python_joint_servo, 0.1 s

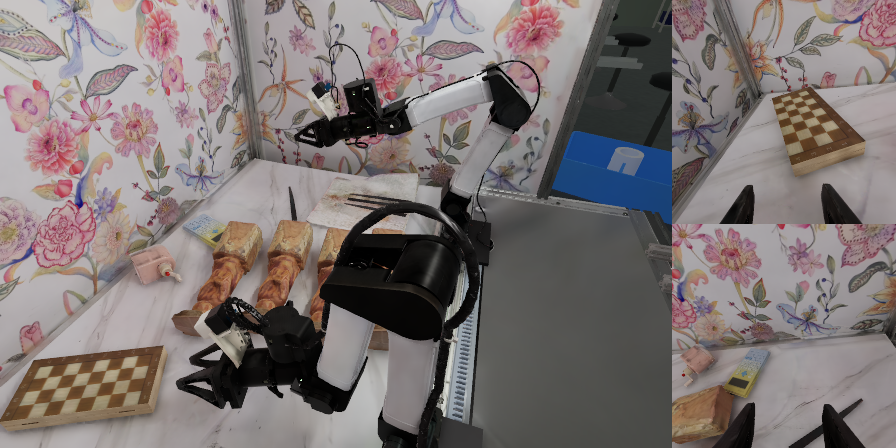R joints 5 72 47 9 2 10, 416 -273 260, 96 5 -27, 0 -99 -17, 48. L joints -6 93 11 72 -24 8, 357 332 118, 94 30 -14, 27 -94 -20, 48. Camera 11 595 675, 28 -75 -59, -94 -34 -1
right.servo_j([0.086, 1.252, 0.821, 0.157, 0.040, 0.178])
right.gripper.move(0.048)
left.servo_j([-0.110, 1.615, 0.191, 1.262, -0.417, 0.143])
left.gripper.move(0.048)

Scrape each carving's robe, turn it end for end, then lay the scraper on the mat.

right.servo_j([0.079, 1.373, 0.990, -0.006, 0.055, 0.276])
right.gripper.move(0.038)
left.servo_j([-0.159, 1.593, 0.277, 1.149, -0.332, 0.021])
left.gripper.move(0.038)
